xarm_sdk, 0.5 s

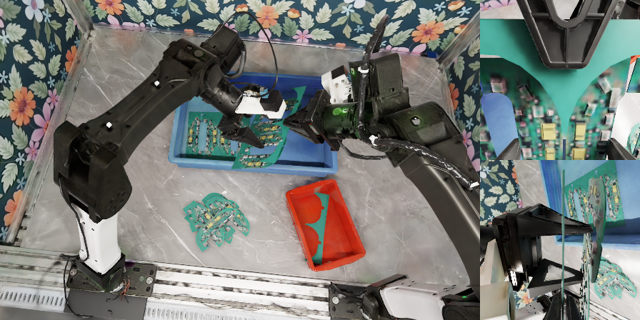R 306 -61 277, 27 70 -66, -16 -64 -75, 2. L 321 -14 206, -22 -75 -62, -95 31 -3, 68. Camera -10 16 824, 38 2 -92, 10 -99 2
right.set_servo_cartesian([305.6, -61.4, 277.2, -131.4, -3.5, -18.3])
right.set_gripper_position(15)
left.set_servo_cartesian([321.1, -14.1, 206.4, -177.6, -51.3, -109.7])
left.set_gripper_position(612)

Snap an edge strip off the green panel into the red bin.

right.set_servo_cartesian([285.3, -106.3, 316.6, -131.8, -3.5, -18.1])
right.set_gripper_position(0)
left.set_servo_cartesian([322.5, -13.8, 206.4, -200.0, -42.2, -77.4])
left.set_gripper_position(578)
